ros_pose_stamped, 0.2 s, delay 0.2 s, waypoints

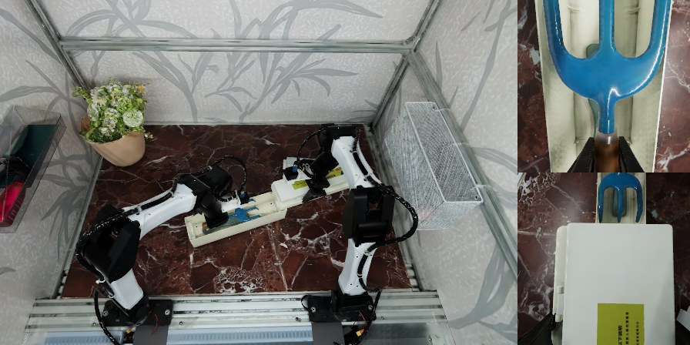R 341 -190 154, -17 49 -85, 95 32 0, 85. L 273 62 73, 7 -25 -97, -94 -33 2, 20. Camera -136 -26 991, 54 -3 -84, -2 -100 3
right_pose: {position: {x: 0.3409, y: -0.1901, z: 0.1543}, orientation: {x: -0.560, y: -0.783, z: -0.156, w: 0.222}}
right_gripper: {position: 0.0848}
left_pose: {position: {x: 0.2730, y: 0.0622, z: 0.0734}, orientation: {x: 0.810, y: -0.572, z: 0.101, w: 0.081}}
left_gripper: {position: 0.0202}

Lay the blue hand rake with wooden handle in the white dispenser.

right_pose: {position: {x: 0.3413, y: -0.1896, z: 0.1544}, orientation: {x: -0.563, y: -0.782, z: -0.151, w: 0.219}}
right_gripper: {position: 0.0446}
left_pose: {position: {x: 0.2759, y: 0.0612, z: 0.0502}, orientation: {x: 0.808, y: -0.575, z: 0.103, w: 0.079}}
left_gripper: {position: 0.0000}
